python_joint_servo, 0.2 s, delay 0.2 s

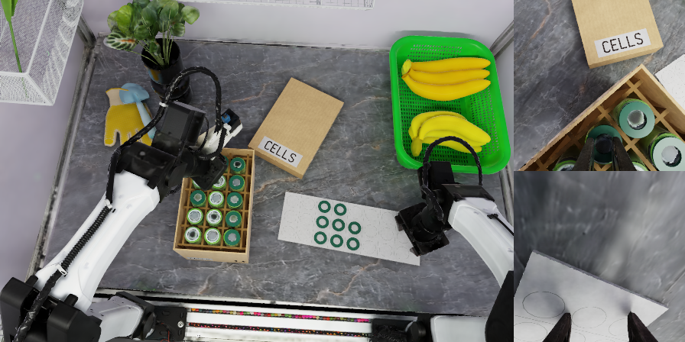R joints 2 90 48 -54 0 67, 215 -298 18, -10 0 -99, -91 -41 9, 50. L joints -20 84 70 -46 11 19, 328 149 166, 38 -34 -86, -67 -74 0, 17. Camera 43 53 901, 34 2 -94, 6 -100 0
right.servo_j([0.036, 1.572, 0.830, -0.943, -0.006, 1.171])
right.gripper.move(0.050)
left.servo_j([-0.357, 1.460, 1.213, -0.801, 0.187, 0.329])
left.gripper.move(0.017)

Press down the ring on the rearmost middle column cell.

right.servo_j([0.039, 1.575, 0.823, -0.941, -0.009, 1.180])
left.servo_j([-0.374, 1.367, 1.265, -0.835, 0.166, 0.304])
left.gripper.move(0.038)
